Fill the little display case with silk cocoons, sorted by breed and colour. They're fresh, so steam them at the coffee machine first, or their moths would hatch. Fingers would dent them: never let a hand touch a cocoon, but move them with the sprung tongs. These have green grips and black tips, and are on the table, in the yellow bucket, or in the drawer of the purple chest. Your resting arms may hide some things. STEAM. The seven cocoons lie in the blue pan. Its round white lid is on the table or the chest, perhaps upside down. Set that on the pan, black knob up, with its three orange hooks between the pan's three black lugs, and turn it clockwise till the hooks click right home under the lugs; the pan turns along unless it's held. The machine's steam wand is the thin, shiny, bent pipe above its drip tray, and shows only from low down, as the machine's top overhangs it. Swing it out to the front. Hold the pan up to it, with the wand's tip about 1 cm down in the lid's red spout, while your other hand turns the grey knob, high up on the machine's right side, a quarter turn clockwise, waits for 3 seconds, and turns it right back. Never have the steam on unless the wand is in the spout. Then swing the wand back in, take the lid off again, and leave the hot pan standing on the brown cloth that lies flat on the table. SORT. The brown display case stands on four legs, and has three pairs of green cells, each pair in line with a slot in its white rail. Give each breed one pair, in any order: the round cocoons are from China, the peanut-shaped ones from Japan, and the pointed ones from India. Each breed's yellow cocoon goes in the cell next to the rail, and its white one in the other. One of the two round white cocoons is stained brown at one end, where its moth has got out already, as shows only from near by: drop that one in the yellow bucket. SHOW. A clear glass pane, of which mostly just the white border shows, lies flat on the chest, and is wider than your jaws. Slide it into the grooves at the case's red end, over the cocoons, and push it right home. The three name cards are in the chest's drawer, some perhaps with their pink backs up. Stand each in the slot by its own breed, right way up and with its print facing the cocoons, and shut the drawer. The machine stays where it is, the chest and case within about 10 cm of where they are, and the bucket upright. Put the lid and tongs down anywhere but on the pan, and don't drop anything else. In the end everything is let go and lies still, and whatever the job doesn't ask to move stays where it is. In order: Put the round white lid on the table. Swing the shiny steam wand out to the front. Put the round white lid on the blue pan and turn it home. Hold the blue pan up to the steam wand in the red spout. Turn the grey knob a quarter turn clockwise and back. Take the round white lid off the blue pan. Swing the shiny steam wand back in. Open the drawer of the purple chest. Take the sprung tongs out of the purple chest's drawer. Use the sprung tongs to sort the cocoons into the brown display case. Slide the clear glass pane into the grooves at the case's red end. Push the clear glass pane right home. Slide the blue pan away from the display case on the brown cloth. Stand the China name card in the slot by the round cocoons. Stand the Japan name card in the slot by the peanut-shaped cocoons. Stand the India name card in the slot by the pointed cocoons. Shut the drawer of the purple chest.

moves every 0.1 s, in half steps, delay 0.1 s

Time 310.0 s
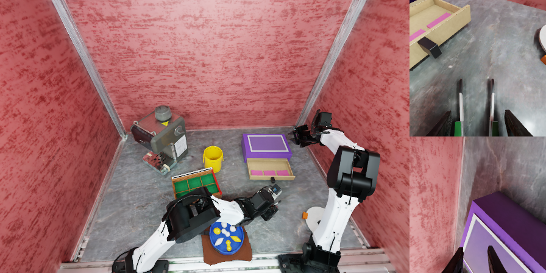C545 R615668417477572566528570434023 L576697339569556546555500416055

L491518496
L493514497
L493514497
L493514497
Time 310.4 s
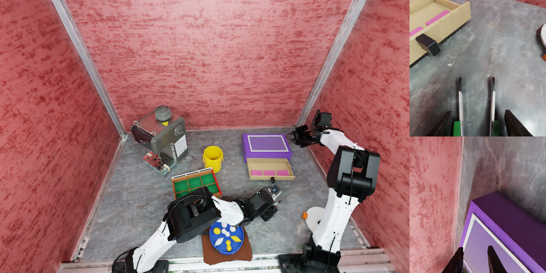C545 R615669417476572565527569433023 L576697339569556546555500416055

L493512497
L496508498
hold
hold
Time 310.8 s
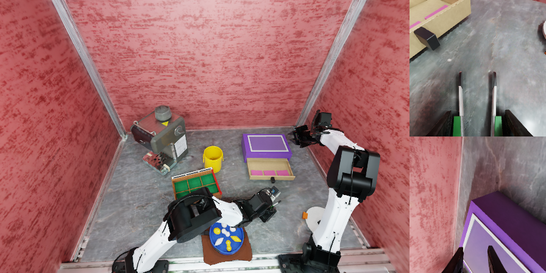C545 R615669417476572565527569433023 L575699338569556546555500416055

hold
hold
hold
L498502499499500502483
L498502499499500502483
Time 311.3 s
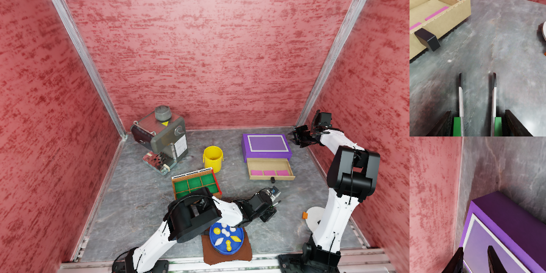C545 R615669417476572565527569433023 L576699338569556546555500416047

L498502499499500502490
hold
hold
hold
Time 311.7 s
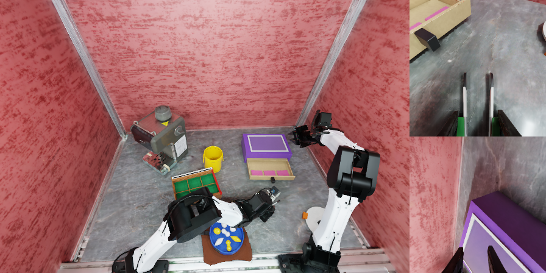C545 R615669417476572565527569433023 L576699338569556546555500416039

L493482497498500506500
L487462494495500511500
L483436493494500513500
L484412491494500513500
L472412475486502518500
L463416460478502521500
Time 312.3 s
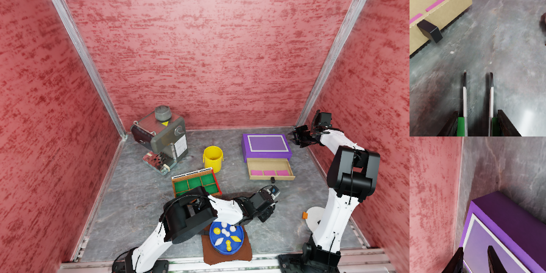C545 R615669417476572565527569433023 L571696337562565543555503416039

L437422438470502530500
L419430420463502536500
L396428403458502541500
L382422395455500544500
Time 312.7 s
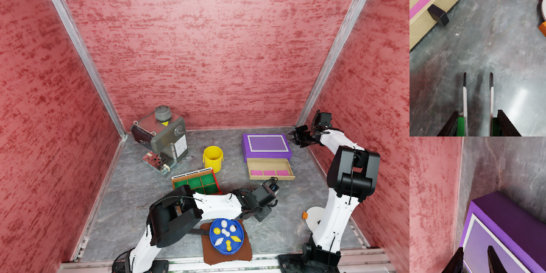C545 R615669417476572565527569433023 L560688330549581532555501416039

L370418388457498545500
L364416387457496545500
L356428390461496546500
L350438394462494547500
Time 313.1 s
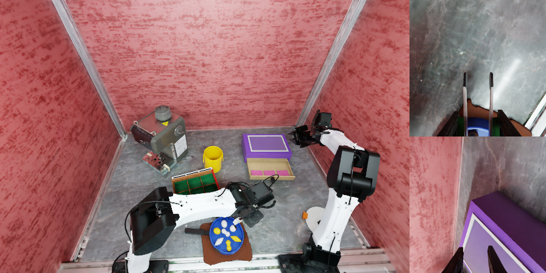C545 R615669417476572565527569433023 L542678316529594517556498417039

L351458401463494550500
L355470407465494550500
L366482416468494549500
L373488421471494548500
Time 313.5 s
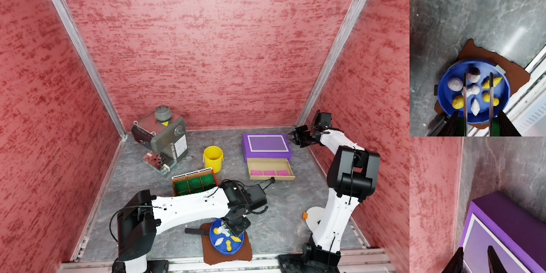C545 R615669417476572565527569433023 L524675305506600503558499419039

L396490433477494538500
L418486447481496529500
L447480462488496517500
L464476472492496508500
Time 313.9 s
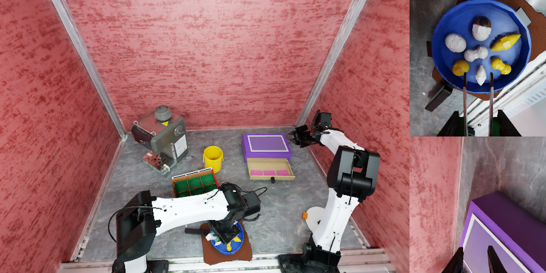C545 R615669417476572565527569433023 L513677299490599494560501420039

L473476476494496504500
L477476477494498504500
L479476478496498505500
L478476480496498505500
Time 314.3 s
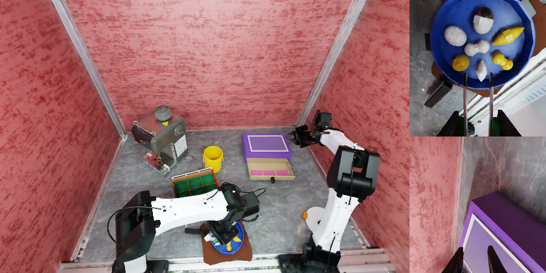C545 R615669417476572565527569433023 L512677299488599493560501420039

L481478483
L488484488
L493494495
hold
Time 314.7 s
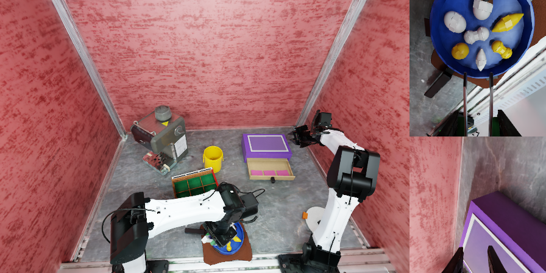C545 R615669417476572565527569433023 L509674296487599491561501421039

hold
L504502502
L504500502
L504502502
L504500502
L504502502
L504500502
L504500502
L504500502
L513518501502502496500
L519530502
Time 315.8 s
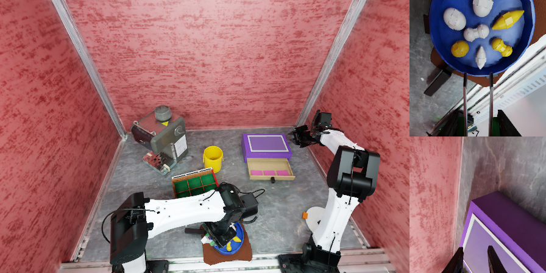C545 R615669417476572565527569433023 L509674296487599491561501420039

L522536501502502494500
L511544500
L502546501
L500540500500500504500
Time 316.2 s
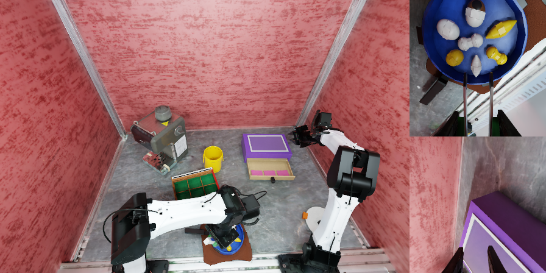C545 R615669417476572565527569433023 L512677296490599493560500420039

L500536500
L497536501
L496536500
L494530499
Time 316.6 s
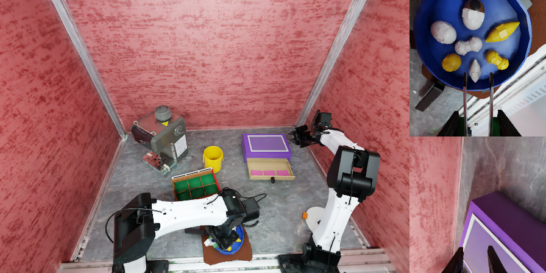C545 R615669417476572565527569433023 L512680296490599493559500420039

L494530499498498506500
L490530498498500506500
L489530500498500506500
L489526500499500506500
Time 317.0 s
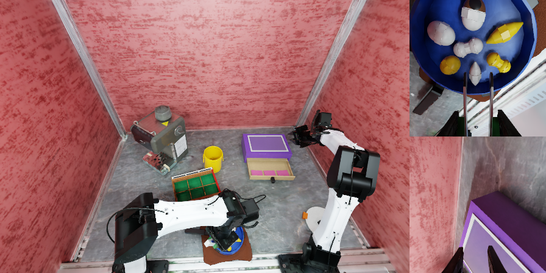C545 R615669417476572565527569433023 L512682296489599492560500420039

L494520499
L494518499
L493518501
L494516499
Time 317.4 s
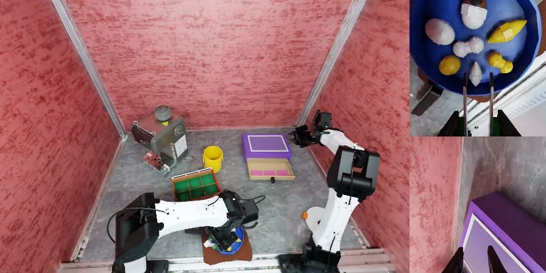C545 R615669417476572565527569433023 L512683296489599492560500420039

L494514499
L496510500
L497504501
hold
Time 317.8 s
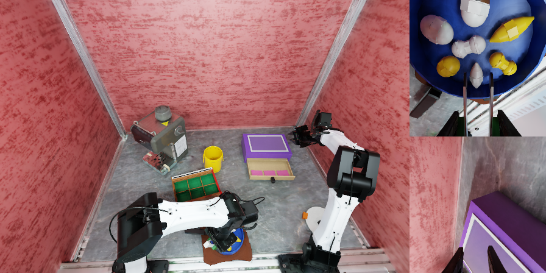C545 R615669417476572565527569433023 L511685296487599492560501420039

hold
hold
L498500499500500500490
L498500499500500500490
L498500499500500500494
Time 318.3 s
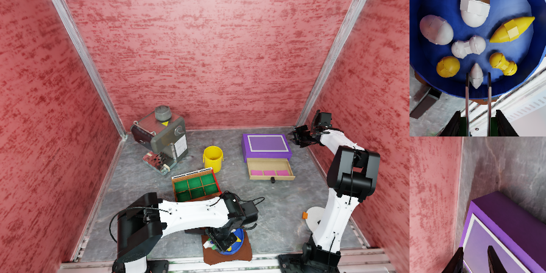C545 R615669417476572565527569433023 L511685296487599492560501420032

hold
hold
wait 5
L489472495498500506500
L479444493496500509500
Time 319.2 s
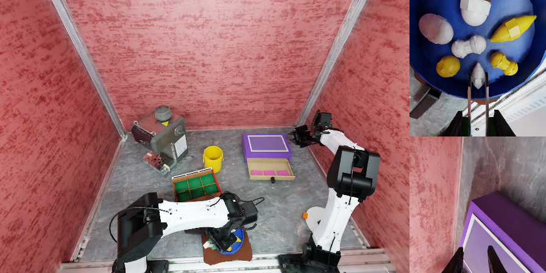C545 R615669417476572565527569433023 L511685295487599492560501420031

L483418495497500507500
L493402497499500502500
L488408517500508496500
L484420537501518494500
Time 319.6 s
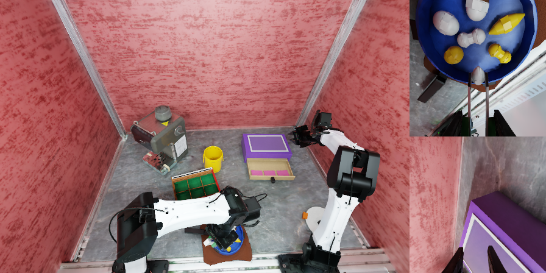C545 R615669417476572565527569433023 L511675296486599491559501419031

L461430577503528493500
L445436613507536490500
L424434631509538489500
L413430632513540490500
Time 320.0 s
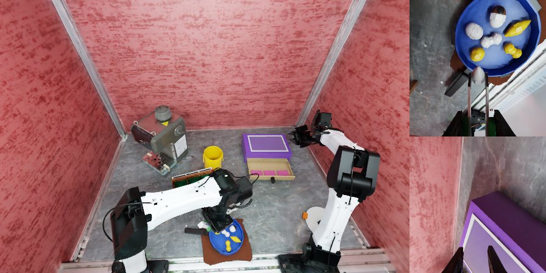C545 R615669417476572565527569433023 L504667311490599493552499415031

L400434620511540494500
L390440609512540498500
L381462588504534506500
L379478570500528511500
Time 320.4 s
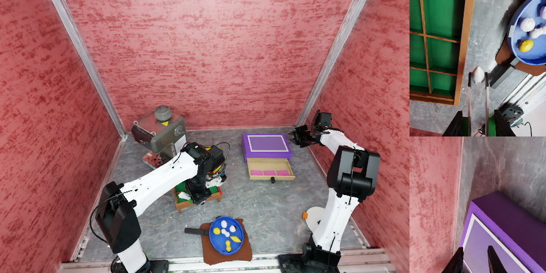C545 R615669417476572565527569433023 L488661330491600497543501410031

L402490545495520511500
L425496529494512508500
L457496510496510505500
L478496499497510503500
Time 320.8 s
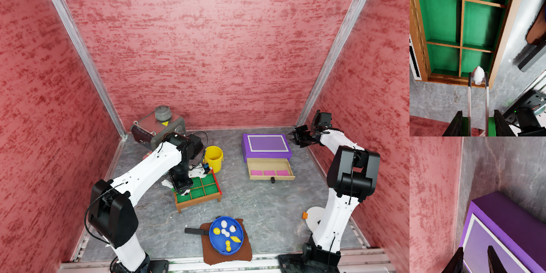C545 R615669417476572565527569433023 L475661337487599496540501408031

L489496495497508503500
L491496496
L493494497
L493494497
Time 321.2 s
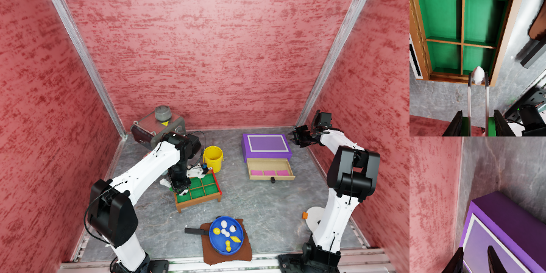C545 R615669417476572565527569433023 L474661337487599495537500407031

L493496497
L496496500
L497496501
L499496502
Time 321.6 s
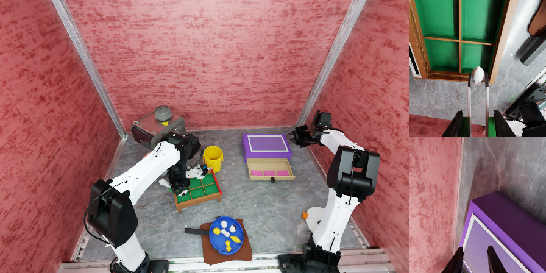C545 R615669417476572565527569433023 L473661337485599494536500407031

hold
L501496503
L501496503
L501496503
L501496503
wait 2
